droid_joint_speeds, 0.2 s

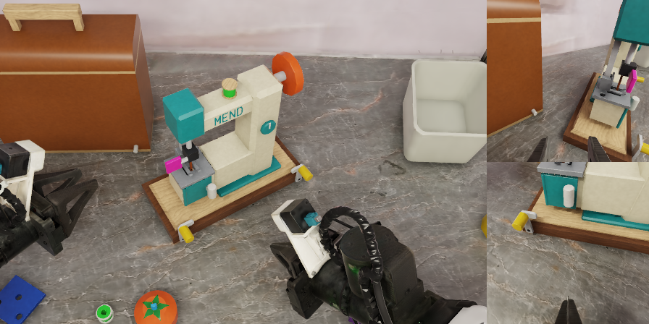R joints 39 78 15 33 -4 -3, 257 -78 78, 63 61 -48, 69 -72 1, 0. L joints 0 86 12 65 37 1, 332 197 137, 78 -61 -13, -61 -79 10, 28. Camera -29 0 681, 59 -4 -81, -2 -100 4

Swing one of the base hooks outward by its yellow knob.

[0.00, -0.02, -0.02, 0.01, 0.00, 0.02, 1.00, -0.06, 0.12, 0.09, 0.09, 0.24, 0.00, 0.69]
